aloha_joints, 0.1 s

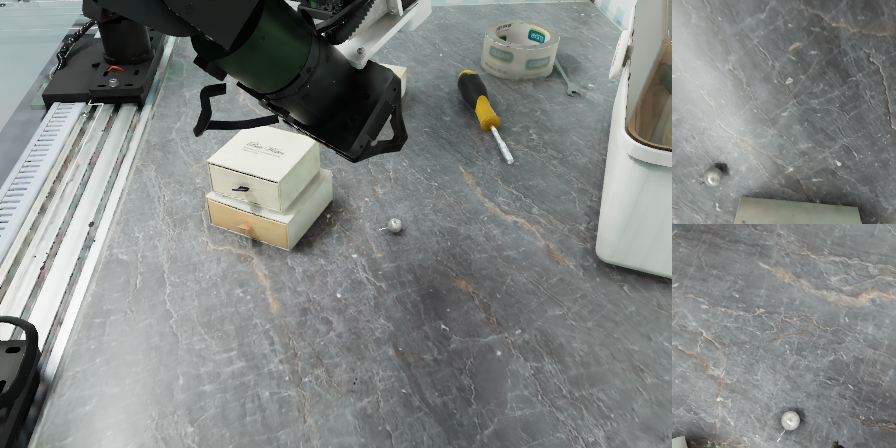R joints 36 80 44 -9 -4 -4, 304 -76 118, 54 45 -71, 65 -76 1, 28. L joints -42 108 88 -72 2 -106, 253 75 110, -5 0 -100, 90 -42 -5, 91. Camera 247 -517 388, 4 77 -64, 100 -6 -1
[-0.728, 1.879, 1.532, -1.261, 0.034, -1.841, 0.99, 0.627, 1.404, 0.772, -0.157, -0.069, -0.065, 0.30]

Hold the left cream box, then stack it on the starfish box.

[-0.658, 1.834, 1.483, -1.232, 0.021, -1.749, 1.00, 0.752, 1.445, 0.804, -0.164, 0.092, 0.097, 0.31]
